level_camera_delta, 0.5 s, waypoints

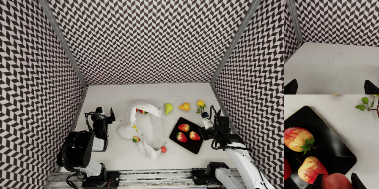R 367 783 354, -4 82 57, 96 -12 24, 37. L -265 747 476, -14 10 99, 99 -1 14, 92. Camera 889, -1 77 63, 100 2 0

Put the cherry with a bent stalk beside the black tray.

R597545510491509504463 L500500500
